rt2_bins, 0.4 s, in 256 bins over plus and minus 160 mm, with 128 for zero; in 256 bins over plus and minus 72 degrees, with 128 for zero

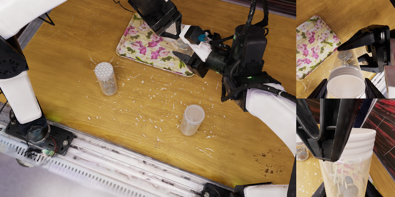R 318 -27 200, 36 89 -29, 90 -25 34, 55. L 302 11 269, 21 -45 -87, -65 -73 22, 55. Camera -97 -81 735, 40 15 -91, 34 -94 0

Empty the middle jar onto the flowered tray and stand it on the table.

0 128 127 125 128 128 128 216 128 128 128 125 168 200 216
